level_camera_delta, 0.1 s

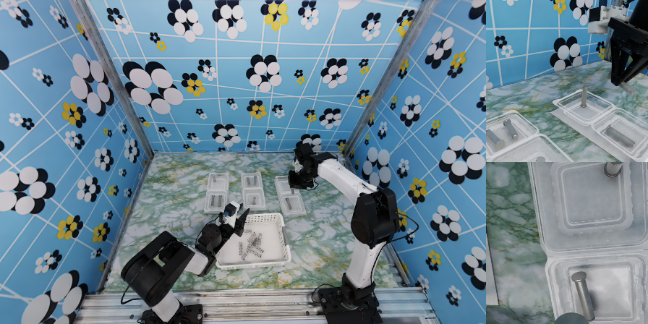R 232 752 518, -17 96 22, 98 18 -1, 11. L 11 713 384, 61 0 79, 79 -4 -61, 32. Camera 878, 1 75 66, 100 -1 0

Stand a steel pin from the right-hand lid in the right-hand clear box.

R472489483478514515489 L500500500500500500499
